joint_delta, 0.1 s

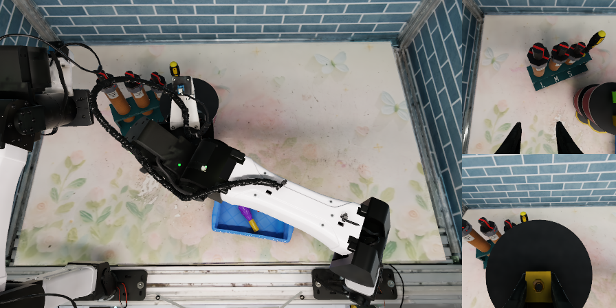R joints 65 112 112 -47 50 43, 328 78 282, 87 6 -48, 4 -100 -4, 22. L joints -2 81 91 -64 -2 -3, 350 298 280, 58 1 -81, 2 -100 1, 38. Camera 10 -12 845, 37 1 -93, 0 -100 -1

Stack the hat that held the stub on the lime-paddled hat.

R514546562451520524489 L526470491464516523501
